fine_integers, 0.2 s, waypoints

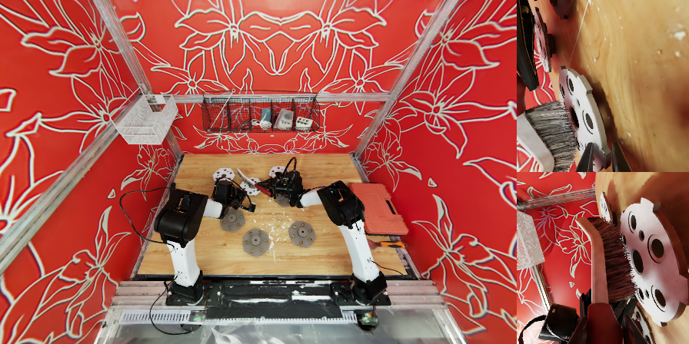R 446 61 77, 23 96 -15, -19 -10 -98, 30. L 431 144 28, 66 -47 -58, -47 33 -82, 13. Camera -60 64 791, 64 1 -76, 0 -100 -1
44570,6130,7655,-16849,3356,-487,3023,43133,14403,2826,-11344,21969,-11363,1299

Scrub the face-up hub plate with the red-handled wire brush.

44286,6003,7427,-16986,3618,-477,0,43130,14400,2844,-11263,21981,-11302,942
